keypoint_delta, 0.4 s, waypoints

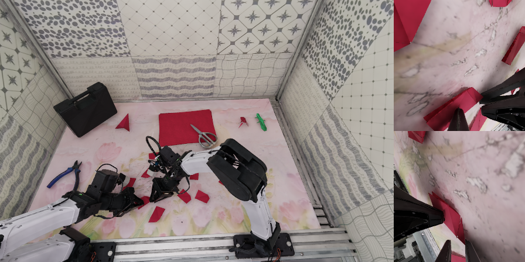R -166 776 271, -63 65 -42, 57 76 32, 16. L -216 778 258, 59 77 23, 72 -64 29, 0. Camera 794, 0 79 62, 100 0 0

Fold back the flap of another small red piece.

R483474498490489500491497505 L493514490486516488484513486
